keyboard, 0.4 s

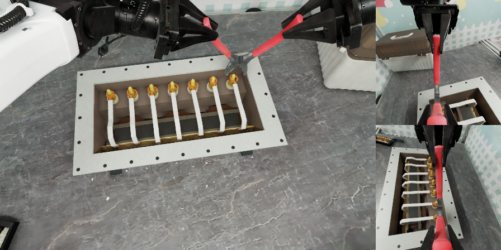R 173 296 317, -85 51 9, -1 -19 98, 15. L 39 303 317, 96 26 6, 1 19 -98, 15. Camera 565, 1 91 42, 100 -1 0

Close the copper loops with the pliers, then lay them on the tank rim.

R> w2 x15 L> x15
